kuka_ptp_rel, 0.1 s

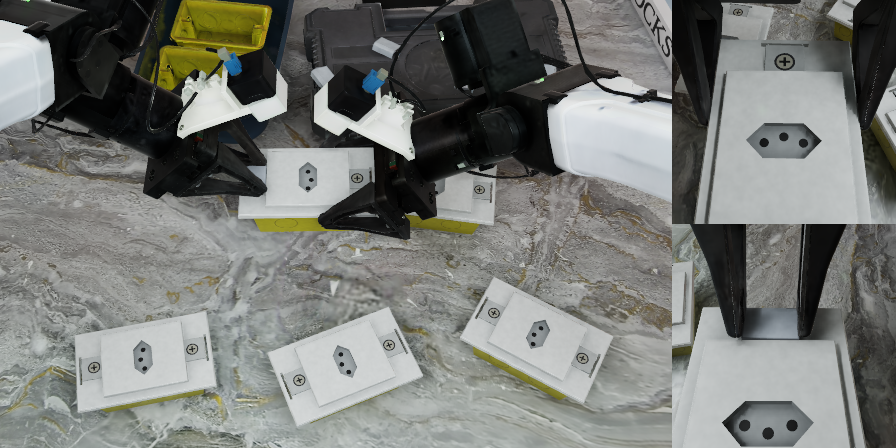R joints 27 102 68 -18 -50 -45, 320 -1 142, 0 86 -51, 100 -1 -1, 77. L joints -18 100 78 -49 45 63, 319 73 159, -1 -74 -67, -100 0 2, 26. Camera -110 3 746, 54 -1 -84, -1 -100 1

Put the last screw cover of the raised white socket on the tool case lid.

R: PTP_REL {A1 -0.03, A2 0.03, A3 0.00, A4 -0.04, A5 -0.01, A6 -0.05}
R: GRIP(36.6)
L: PTP_REL {A1 -0.14, A2 -0.11, A3 0.94, A4 -1.07, A5 -0.52, A6 -0.27}
L: GRIP(0.0)
